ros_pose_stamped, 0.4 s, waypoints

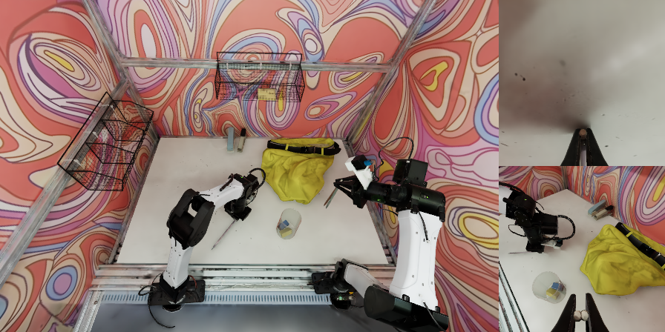R 240 -261 336, 61 61 -51, 70 -71 -1, 10. L 272 81 17, -12 10 -99, -64 -77 0, 5. Camera -97 57 899, 60 -5 -80, -6 -100 1
right_pose: {position: {x: 0.2400, y: -0.2614, z: 0.3355}, orientation: {x: -0.805, y: -0.325, z: -0.457, w: 0.192}}
right_gripper: {position: 0.0104}
left_pose: {position: {x: 0.2721, y: 0.0809, z: 0.0169}, orientation: {x: -0.938, y: 0.338, z: 0.073, w: 0.026}}
left_gripper: {position: 0.0052}

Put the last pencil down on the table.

right_pose: {position: {x: 0.2399, y: -0.2612, z: 0.3356}, orientation: {x: -0.805, y: -0.325, z: -0.457, w: 0.192}}
right_gripper: {position: 0.0000}
left_pose: {position: {x: 0.2734, y: 0.0813, z: 0.0169}, orientation: {x: -0.938, y: 0.338, z: 0.068, w: 0.026}}
left_gripper: {position: 0.0218}
